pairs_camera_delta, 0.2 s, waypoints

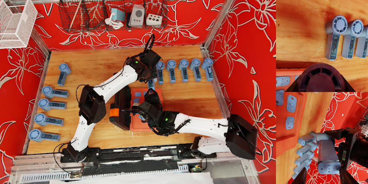R 74 11 813, -3 -65 76, -35 -70 -62, 54. L 70 -96 900, 26 1 97, 93 -27 -25, 58. Camera 888, 0 -47 -88

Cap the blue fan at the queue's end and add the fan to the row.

R: position x=+4 y=+12 z=-16 rotation rx=+0.1 ry=+1.3 rz=-0.3 grip=-1 | L: position x=-14 y=-51 z=+35 rotation rx=+9.5 ry=-3.9 rz=+2.5 grip=-41
